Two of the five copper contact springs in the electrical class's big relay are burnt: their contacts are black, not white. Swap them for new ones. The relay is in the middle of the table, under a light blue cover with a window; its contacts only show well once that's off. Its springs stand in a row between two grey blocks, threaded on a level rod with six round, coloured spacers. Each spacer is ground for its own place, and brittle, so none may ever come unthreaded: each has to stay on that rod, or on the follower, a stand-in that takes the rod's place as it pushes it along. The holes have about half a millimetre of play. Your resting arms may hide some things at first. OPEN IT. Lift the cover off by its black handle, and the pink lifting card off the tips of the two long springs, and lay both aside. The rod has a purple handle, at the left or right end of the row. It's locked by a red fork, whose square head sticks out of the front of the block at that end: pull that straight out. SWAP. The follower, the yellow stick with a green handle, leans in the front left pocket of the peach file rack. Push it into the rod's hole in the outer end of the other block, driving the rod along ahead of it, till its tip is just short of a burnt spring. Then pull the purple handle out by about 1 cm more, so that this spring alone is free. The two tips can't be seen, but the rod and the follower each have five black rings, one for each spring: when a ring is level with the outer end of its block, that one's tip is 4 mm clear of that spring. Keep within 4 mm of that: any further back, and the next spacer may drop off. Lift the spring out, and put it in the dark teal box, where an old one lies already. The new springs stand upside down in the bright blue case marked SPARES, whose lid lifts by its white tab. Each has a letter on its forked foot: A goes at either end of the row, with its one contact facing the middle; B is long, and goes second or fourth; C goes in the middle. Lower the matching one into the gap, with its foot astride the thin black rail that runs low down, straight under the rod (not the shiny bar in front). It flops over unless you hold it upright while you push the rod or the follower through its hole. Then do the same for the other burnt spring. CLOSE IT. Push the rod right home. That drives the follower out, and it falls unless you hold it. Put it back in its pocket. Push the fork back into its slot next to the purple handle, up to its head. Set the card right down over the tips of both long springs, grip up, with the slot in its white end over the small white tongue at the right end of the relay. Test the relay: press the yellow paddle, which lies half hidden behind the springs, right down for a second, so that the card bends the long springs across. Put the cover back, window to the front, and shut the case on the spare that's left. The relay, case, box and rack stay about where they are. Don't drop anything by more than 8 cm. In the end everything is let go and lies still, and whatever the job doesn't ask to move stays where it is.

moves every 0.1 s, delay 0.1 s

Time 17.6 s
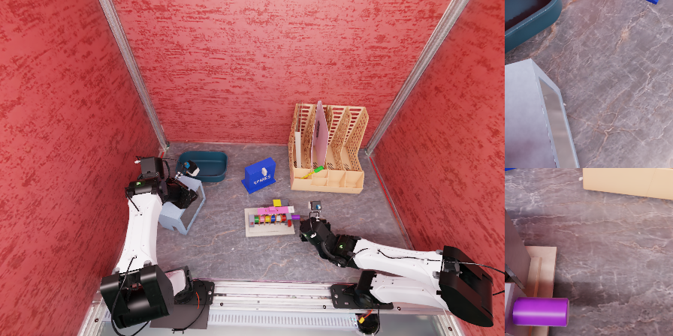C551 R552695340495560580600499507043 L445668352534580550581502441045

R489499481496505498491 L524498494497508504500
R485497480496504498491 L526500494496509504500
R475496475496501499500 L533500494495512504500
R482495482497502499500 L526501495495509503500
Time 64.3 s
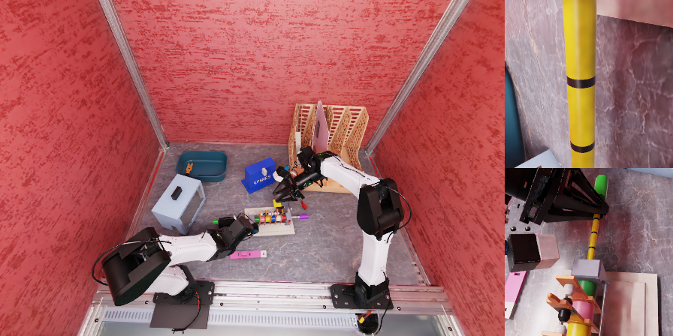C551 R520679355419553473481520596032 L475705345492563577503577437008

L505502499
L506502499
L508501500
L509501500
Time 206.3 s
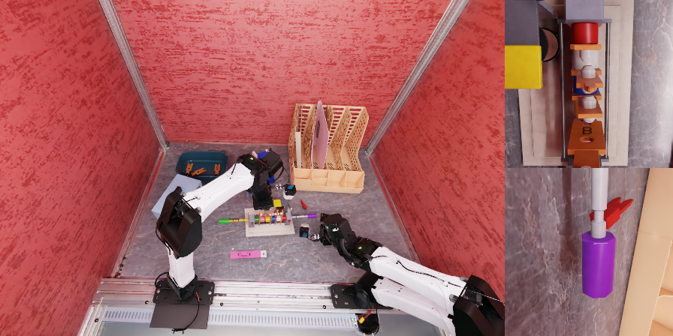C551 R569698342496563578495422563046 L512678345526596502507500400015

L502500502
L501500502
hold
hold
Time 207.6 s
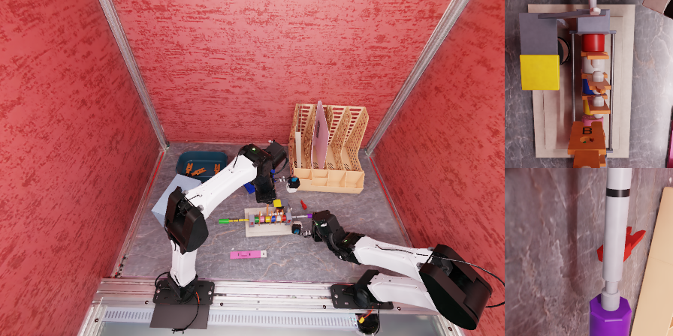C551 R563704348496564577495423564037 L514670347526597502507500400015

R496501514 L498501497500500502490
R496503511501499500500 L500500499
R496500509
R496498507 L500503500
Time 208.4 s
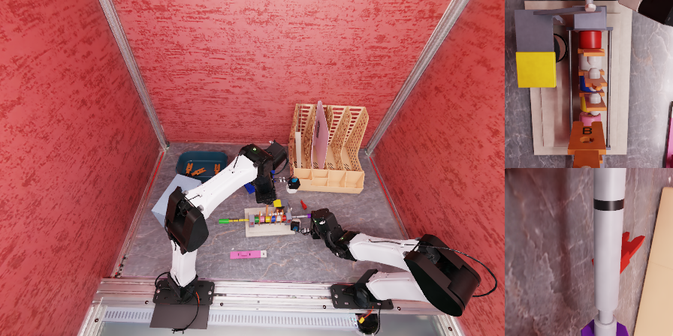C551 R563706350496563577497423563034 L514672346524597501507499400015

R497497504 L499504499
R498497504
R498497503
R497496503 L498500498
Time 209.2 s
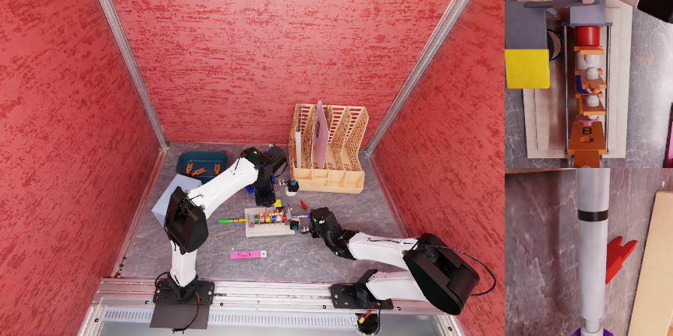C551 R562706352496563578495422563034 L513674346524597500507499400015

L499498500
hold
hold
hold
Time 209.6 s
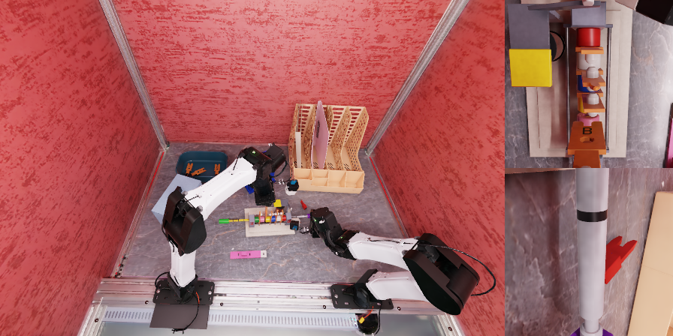C551 R562706352495563578495422562034 L513673346525597501508500400015

L499504500
L499507500501500500490
L499508500
L500504501
L501498502
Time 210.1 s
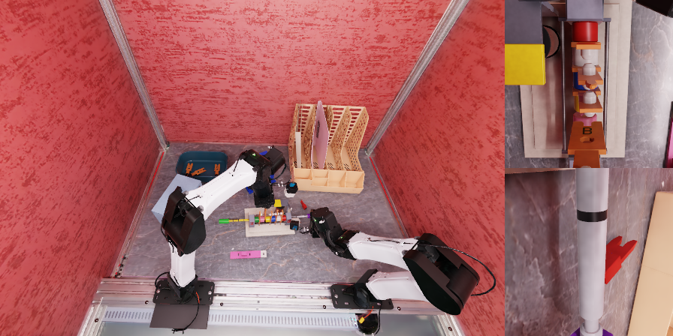C551 R562706352495563578495422562034 L513676345524597501508499400015

L501496502
L501497501
L500498500
hold
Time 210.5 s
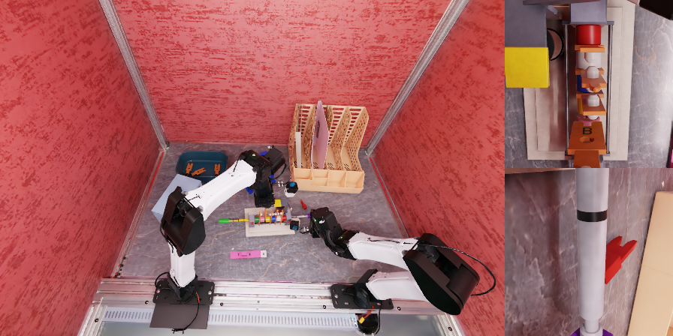C551 R562706352495563578495422562034 L513675346525597502508500400015

hold
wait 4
L501503501
L502506501500501499490
L502505501
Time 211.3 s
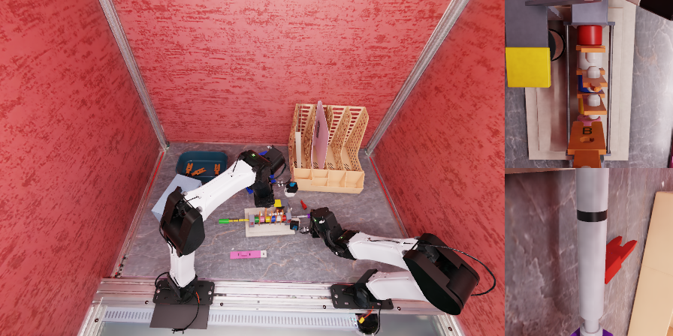C551 R562706352495563578495422562034 L513675346525597502508500400015

L502506501
L502506501
L502507501
L501507500
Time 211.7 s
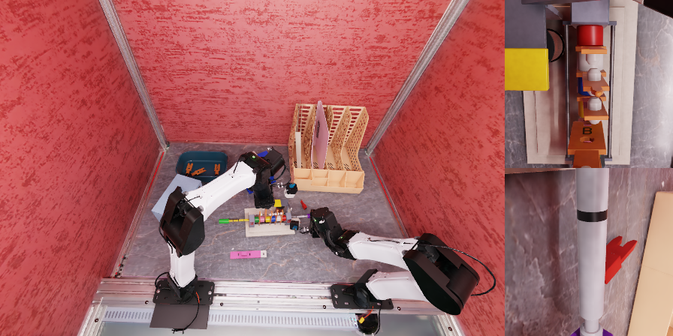C551 R562706352496563578495422563034 L513678345525597502508500400015

L502506501
L502506501
L502506501
L502507501
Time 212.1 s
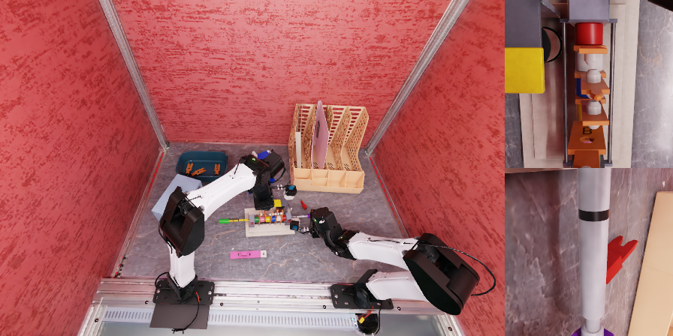C551 R562706352496563578495422563034 L513680346525597502508500400015

L502506501
L502506501
L502506501
L501506500
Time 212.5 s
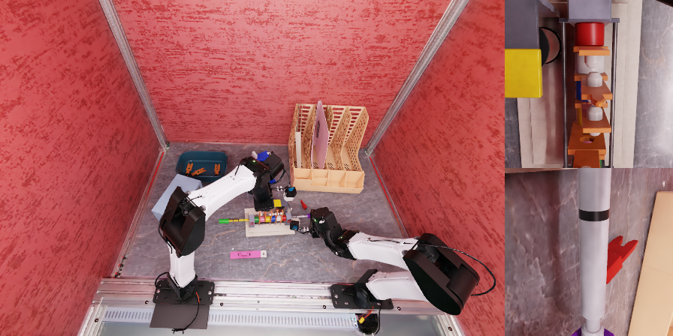C551 R562706352496563578495422563034 L513683346525597502508500400015

L502506501
L502507501
L502506501
L502507500
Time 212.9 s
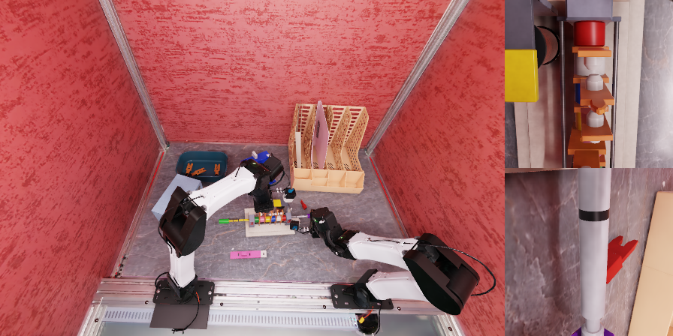C551 R562706352496563578495422563034 L513685346525597502508500400015

L502507501
L502507501
L501507500
L501507500
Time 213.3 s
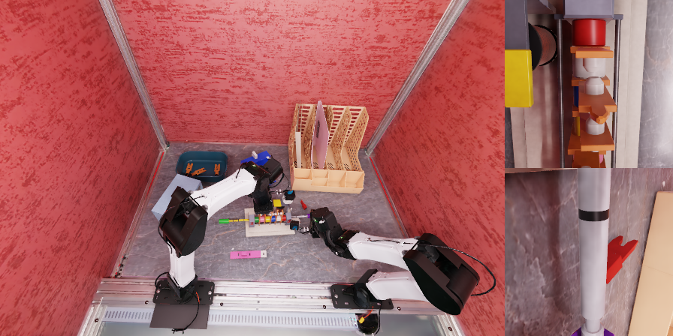C551 R562706352496563578495422563034 L513687346525597502507501400015

L500508499499501500490
L500505500
L500503500
L500503500
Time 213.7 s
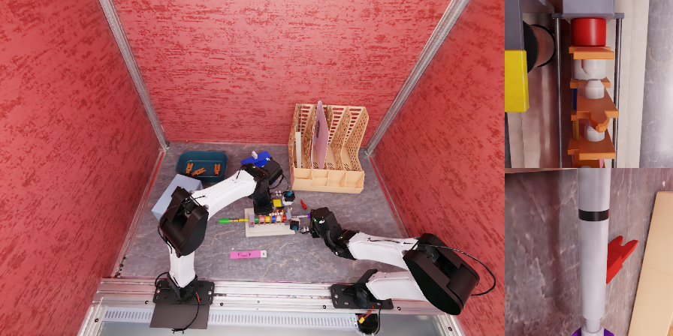C551 R562706352496563578495422563034 L513689345525597502507501400015

L501503499
L501503499
L501503499
L500503500
L500502500
L501502499
L501502499
L501502499
L500502500
L500502499
L500502500
L500502499
L500502500
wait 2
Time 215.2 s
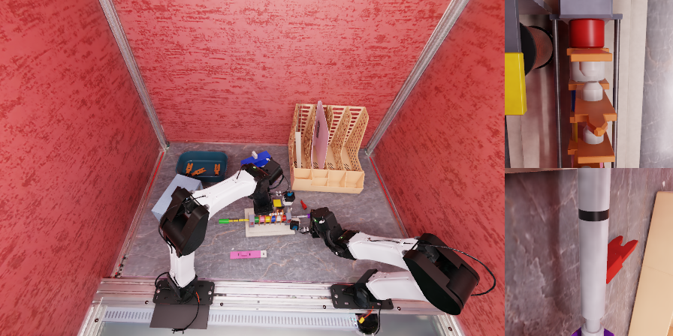C551 R562706352496563578495422563034 L513689345525597502507500400015

hold
hold
R500500500500500499481
R500500500500500499481
R500500500500500500490
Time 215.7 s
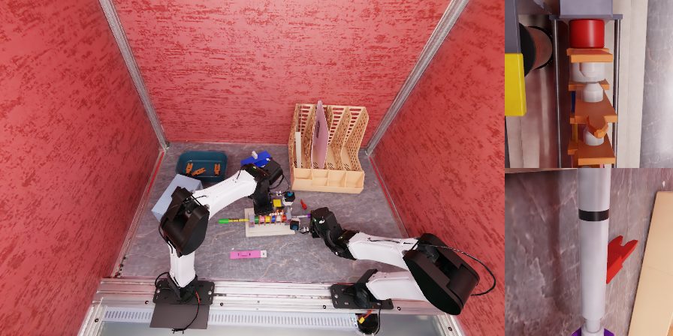C551 R562706351496563578495422563022 L513690345525597502507500400015

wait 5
R499501498500501499500
R498501496499503498500
R496501496499503498500
R493501497499502498500
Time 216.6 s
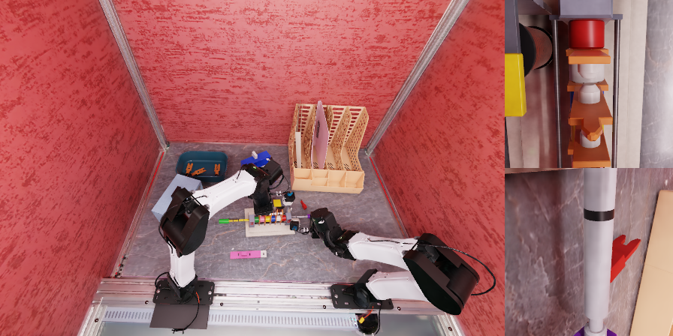C551 R562706351498563578496422563018 L513690345525597502507500400015

R493501499
R491501499
R490501499
R489501499
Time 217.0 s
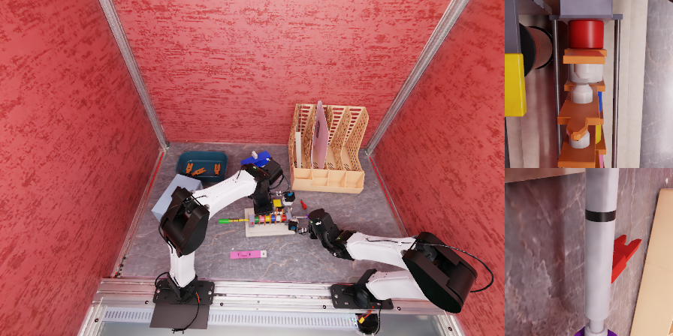C551 R562706350499563578497422563018 L513690345525597502507500400015

R487501499
R485500499
R485500499
R483500499499497500500
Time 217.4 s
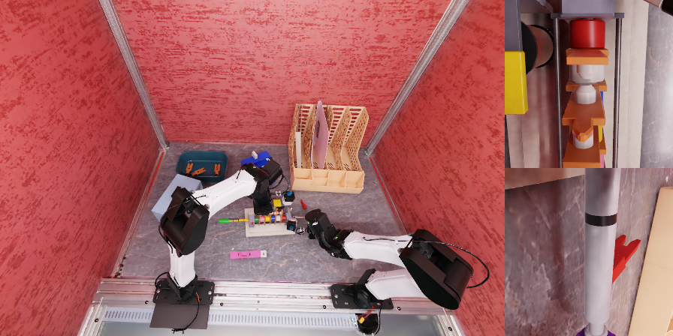C551 R561706351502562578496422563018 L513690346525597502507500400015

R481500498499496501500
R480500498499496502500
R480500498499496502500
R480500498499496501500
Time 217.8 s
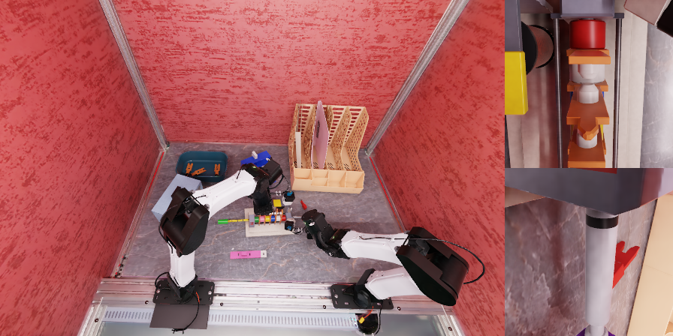C551 R559706350503562578496422562018 L513690346525597502507500400015

R481500498499496501500
R482500499499496502500
R483499500499496502500
R481498501499496503500
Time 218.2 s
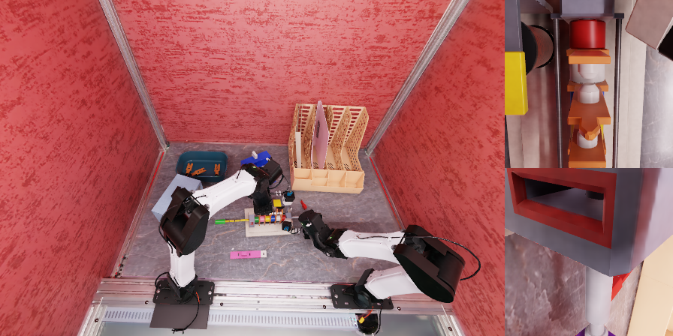C551 R556706350502562578495422562018 L513690346525597502507500400015

R480498501499496503500
R483498501499496503500
R485498501500496503500
R487498501500497503500
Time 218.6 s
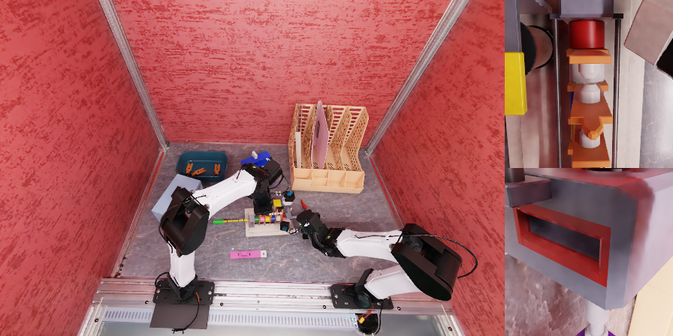C551 R554706350500562578495422562018 L513690346525597501507500400015

R487498501500497503500
R487498501500497503500
R487498501500497503500
R488498501500497503500
R490498501500497502500
R491498501500497502500
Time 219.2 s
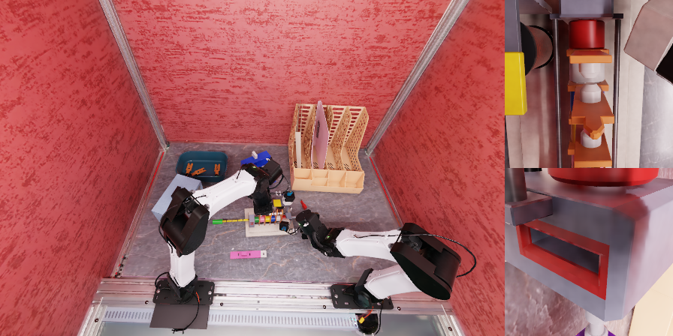C551 R554706350500562578495422562018 L513690346525597501507500400015

R491497501500497502500
R494493502505497503500 L500500500501500500522
R497488502509497503500 L500500500501500500522
R499491499512497503500 L500500500501500500517
R501495497515498502500
R501498497514499501500 L498486498500500501500
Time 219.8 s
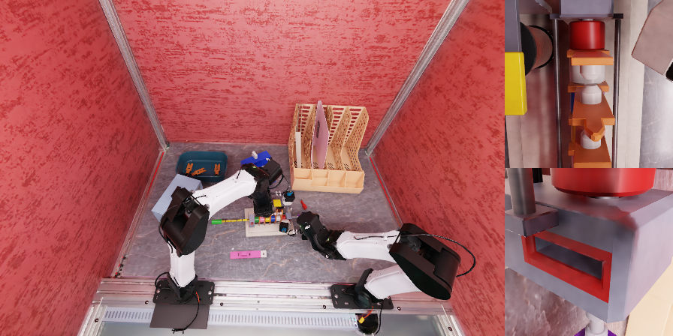C551 R553706350497558581496419558018 L513690346525597501507500400036

R501501497513499500500 L496471497
R499503499506498500500 L487460498500501503500
R498503502501498499500 L477458498500501505500
R499504502 L474470496500501505500
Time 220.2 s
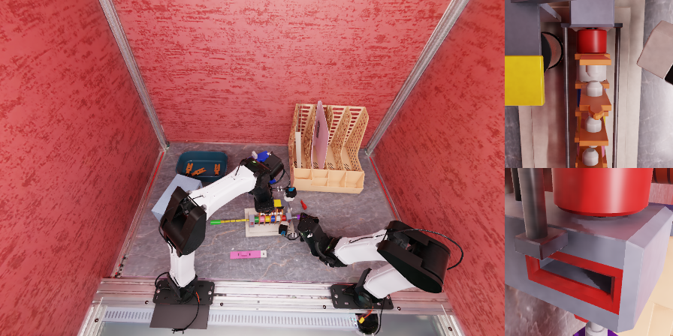C551 R552706350495549587497413549018 L514682346526597502506501400036

R500501503495499499500 L461484493498500508500
R499498504493499500500 L452492491498500510500
R499496504490500501500 L446494490499500510500
R499496503492500502500 L458496489499501508500
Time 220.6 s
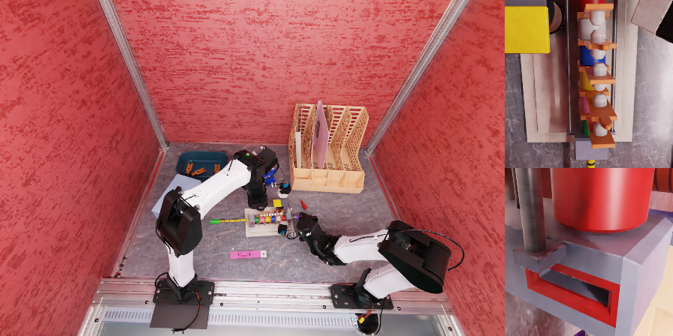C551 R551706350495554584495416553018 L503677346519598500507498400036

R499497502492500501500 L458499490500502508500
R500497501493501499500 L456501492500502508500
R500498500492501499500 L450504492500501509500
R502498500494502499500 L448506495502501509505
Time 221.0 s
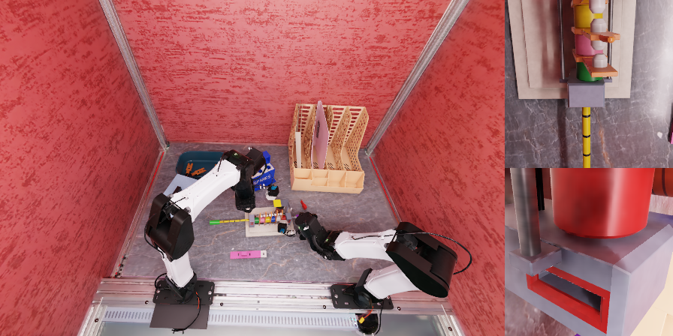C551 R551706350496560580494420559018 L493678344514599498507497400036

R503498501497502500500 L450509497503502508505
R503498501 L455511498504503508500
R502497501 L459513500504502507500
R502497501 L464514499503502506500
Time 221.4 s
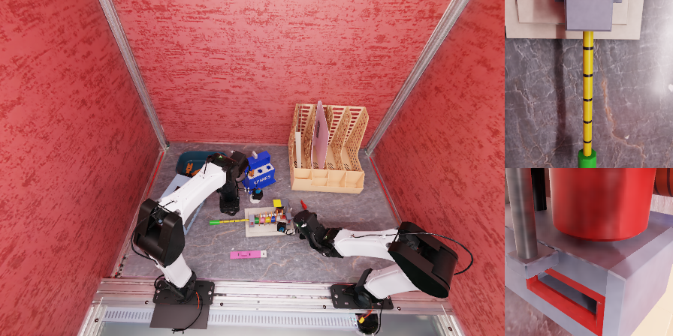C551 R551706350497562578494422562018 L479682344507600498508498400040

R502498501 L468513498502501505500
R502498501 L472511498502501505500
R502498501 L480507499503502504500
R502498501 L486507498503502503500
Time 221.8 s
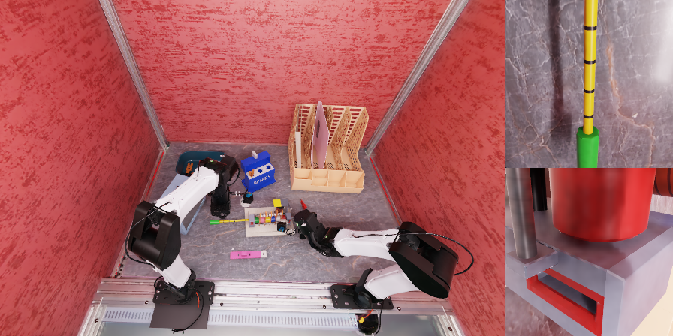C551 R551706350497563578494422563018 L470688343502600498508497400040

R502497501 L490507498502501502500
R502497501 L492507497
R502498501 L492507497
R502498501 L493507497501500502500
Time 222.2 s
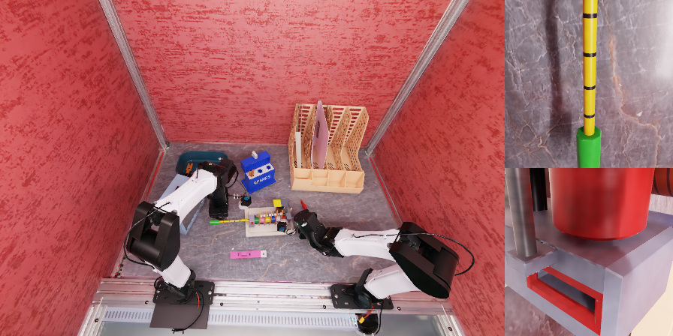C551 R551706350496563577494423563018 L469691343502600498507498400040

R502498501 L492507496
R501498501 L493506497
R501498501 L493505497500500502500
R501499501 L493502497
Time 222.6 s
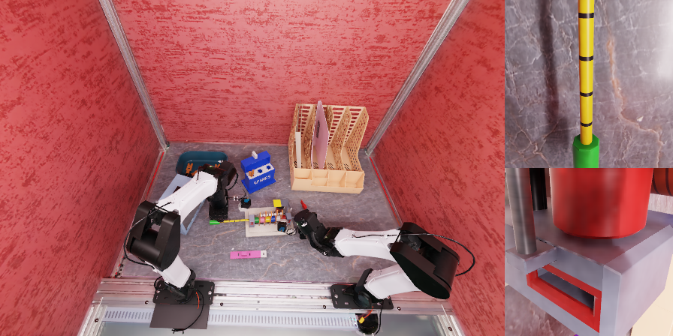C551 R551706350496563577495423563018 L468693343501600498507498400040

R501499501 L493500498
L493500497
L493500497
R501499501 L493500497
L494500497
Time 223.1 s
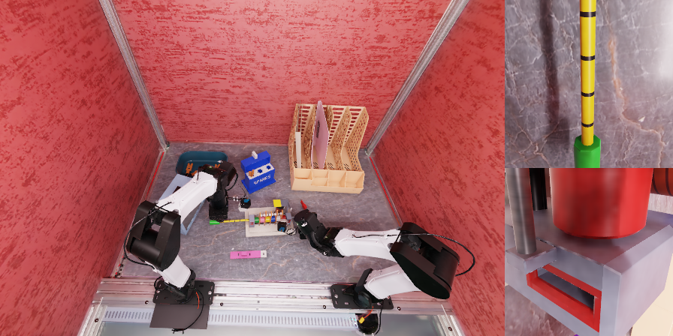C551 R551706350496563577495423563018 L468694343501600498507498400040

L495500497
L498499498
L499498498
hold
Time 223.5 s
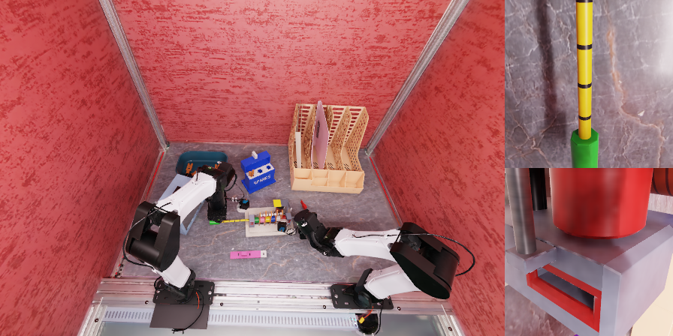C551 R551706350496563577495423563018 L467694342500600498507498400040

hold
hold
hold
L506509500
L512517502
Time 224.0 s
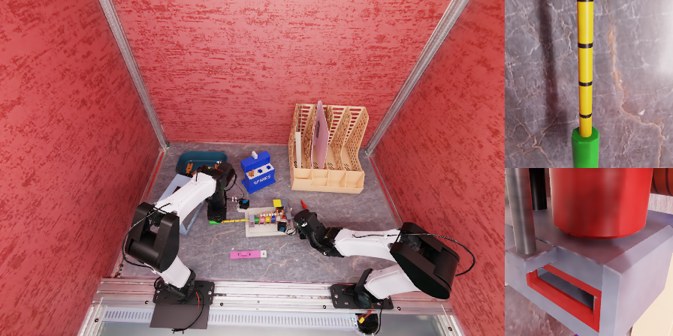C551 R551706350496563577495423563018 L467694342500600498507499400040

L512517503
L514520505
L513521506
L511520505
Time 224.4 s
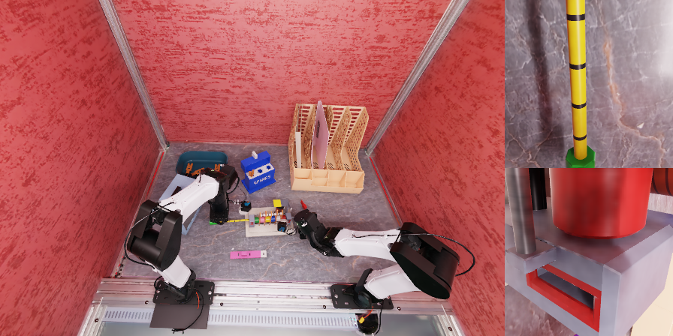C551 R551706350496563577495423563018 L469698342499600498506498400040

L509519505500498500494
L507517506501498500494
L506516505
L506515505
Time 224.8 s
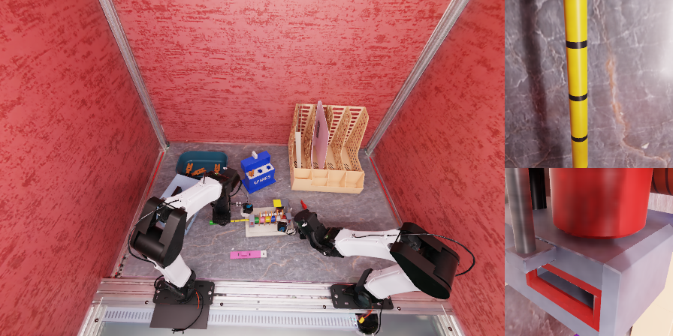C551 R551706350496563577495423563018 L470701342499600498507498400035

L505515504500499500491
L504515504500499500491
L502515502
L502512502
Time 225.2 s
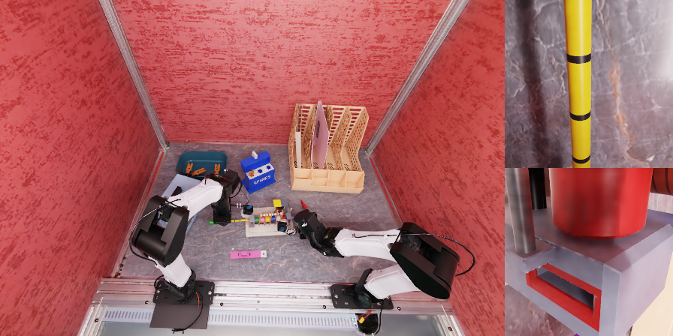C551 R551706350496563577495423563018 L470704342499600499507499400027

L503510503
L503507504
L503507503
L503507503
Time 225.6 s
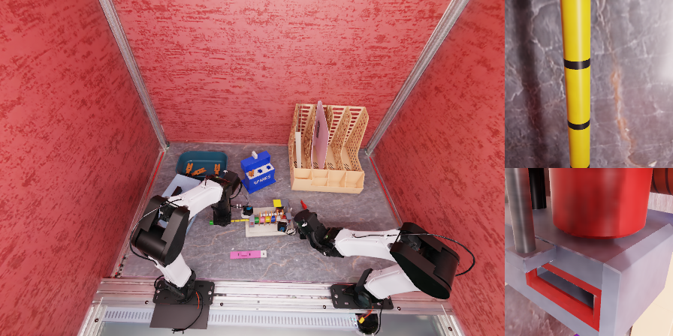C551 R551706350496563577495423563018 L470705342500600499507499400027

L503507502
L502506502
L502502502
hold
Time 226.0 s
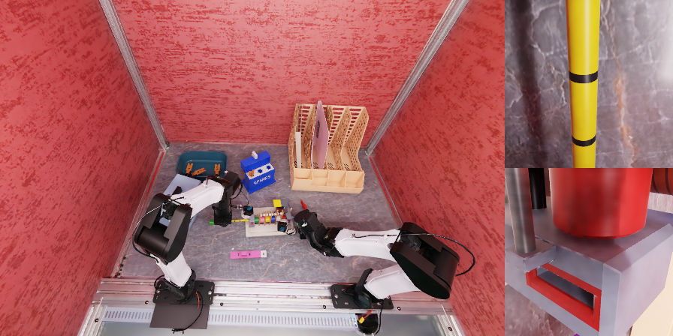C551 R551706350496563577495423563018 L471707343499600498507498400027

hold
L501500500500500500474
L500500500500500500474
L500500500500500500491
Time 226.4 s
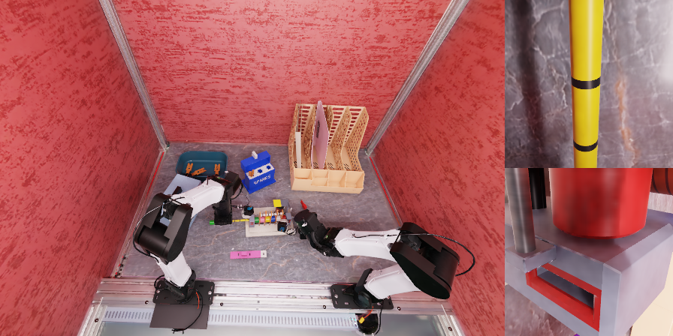C551 R551706350496563577495423563018 L471707342499600498508498400009

L500500501500500500494
L500500501500500500494
L500500501500500500494
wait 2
R498502499500500499500
R495504498500501497500
R492504498 L494497502501501499494
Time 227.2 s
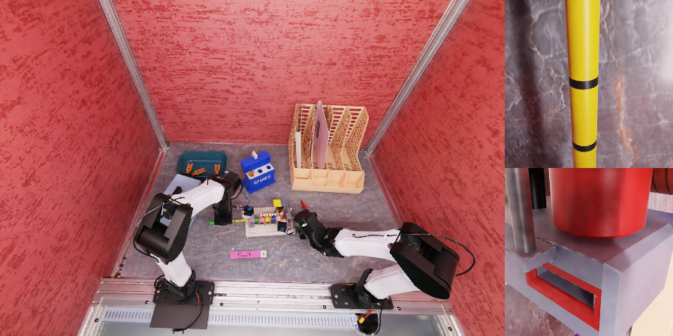C551 R551706350497563578495422563018 L471707342499600498507498400007

R489504498 L487494503502501499494
R489504499499498498500 L489494502502502499494
R486504499498497498500 L484494500
R483504499497496499500 L480493498
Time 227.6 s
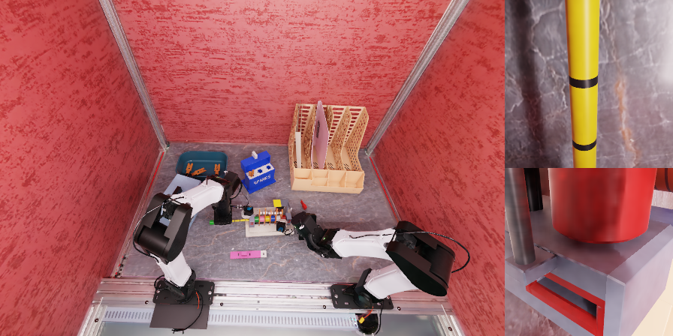C551 R551706350501561580496421561018 L471707343501600498506498400008

R483504498497496499500 L479493498
R482504498496495500500 L476493497502500502494
R482504498495495501500 L476494495501500503494
R482503499495495502500 L475494494500499504494
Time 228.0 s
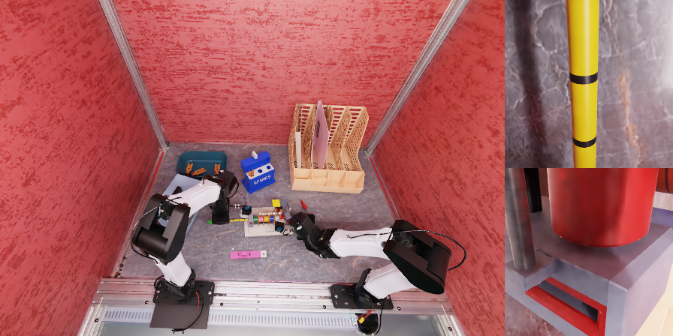C551 R549706350502560580495420560018 L470707343505600498505498400008

R482502499495495502500 L473495493500498505494
R481502499496495503500 L471495492499498506494
R482501499496495503500 L472495491499498506494
R484502499496496503500 L473495491499498506494
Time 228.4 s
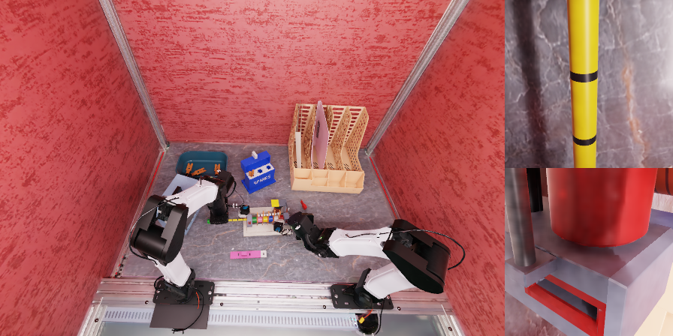C551 R548705350501560580495420560018 L468707344506600499504498400008

R485502499496496503500 L475495491499497507494
R486502499496496503500 L476495491499497507494
R486502499496496503500 L476495491499497507494
R486502499496496503500 L476495491499497507494
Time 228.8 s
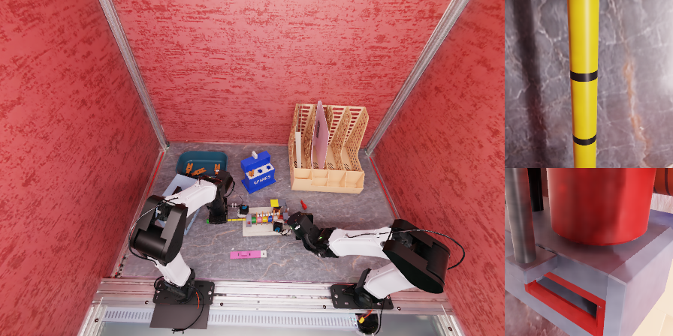C551 R548705350501561580495421560018 L468707344506600499504498400008

R486502500497496503500 L476495491499497507494
R488502499497496503500 L477495491499497507494
R490501499498497503500 L478495490499497507494
R490501499498497503500 L478495490499497507494
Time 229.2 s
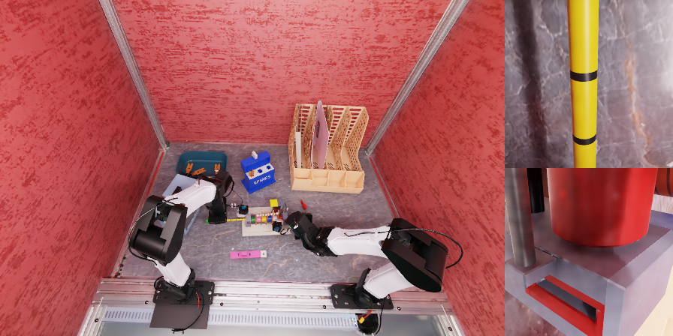C551 R547706350501562579495421562018 L467707344506600499504499400007

R490500499499497503500 L478495490499497507494
R491500499499497502500 L479495490499498507494
R492500499499497502500 L479495491499498506494
R492499499499497502500 L479495491499498506494
R499500499499498502500 L487495494499498506494
R507501498 L494494497499498506494
